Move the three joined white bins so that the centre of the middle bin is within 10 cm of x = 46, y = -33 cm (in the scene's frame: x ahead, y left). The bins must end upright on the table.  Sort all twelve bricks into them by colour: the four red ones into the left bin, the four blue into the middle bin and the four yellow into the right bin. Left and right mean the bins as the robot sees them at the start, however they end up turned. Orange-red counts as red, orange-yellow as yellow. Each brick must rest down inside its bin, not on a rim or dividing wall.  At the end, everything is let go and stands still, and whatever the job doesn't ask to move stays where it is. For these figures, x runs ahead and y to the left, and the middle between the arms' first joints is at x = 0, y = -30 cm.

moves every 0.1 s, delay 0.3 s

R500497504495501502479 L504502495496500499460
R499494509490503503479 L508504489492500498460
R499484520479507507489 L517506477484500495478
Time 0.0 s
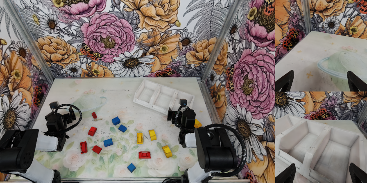C549 R557699389498532595600498502093 L391696385472523593596498529093

R499477527471510510500 L524509467477499492500
R498482528459515512500 L531519455466499490500
R498497521448519513500 L533529447458498489500
R499522512439523511500 L533538437451497489500
R500537503433526509500 L531544428448496490500
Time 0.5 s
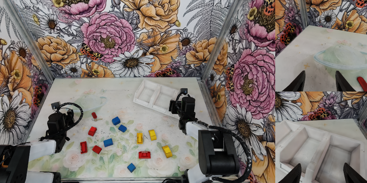C549 R557685402501547588600507496073 L399694379477538590596496526052

R501549493439525506500 L530543423447496490500
R501552486446524503500 L529536421448496491500
R502560474460518501500 L527530426452496491500
R503565465472511499500 L526525430456496492500
R503555467483506498500 L520519440464496493500
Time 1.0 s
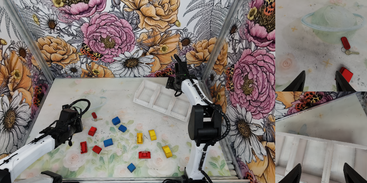C549 R556687420508587549594510467073 L416702359489581558597495525052

R502544483491503498500 L517512450470496494500
R501532495497502498500 L509505466480497496500
R500526502 L504501478488497498500
R501521501 L500499486493498500500
R500516500 L499498491495499500500
